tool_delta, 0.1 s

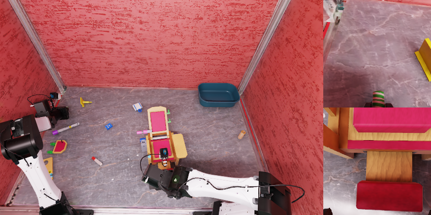R 30 784 272, -11 86 50, 98 2 18, 87. L -526 835 655, 1 56 83, 100 -9 5, 10. Camera 872, 2 78 63, 100 -2 0

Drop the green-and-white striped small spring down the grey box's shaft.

R516516464498503499501 L507535472490495487493
